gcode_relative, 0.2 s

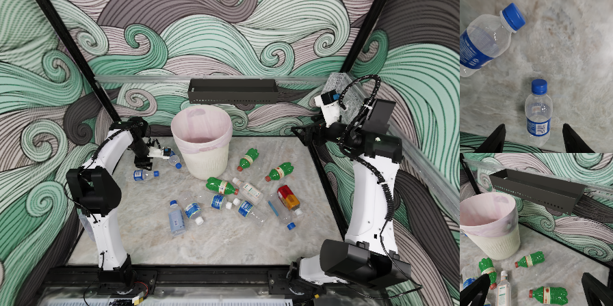R 392 -308 418, 77 53 -35, 57 -82 0, 94. L 451 315 125, 12 2 -99, -98 -14 -12, 63. Camera -59 -63 801, 65 0 -76, 0 -100 0

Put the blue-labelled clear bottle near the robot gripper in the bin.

T2 G91 G1 X2.4 Y-0.8 Z-20.5 A4.6 B0.5 C0.7 S64.1
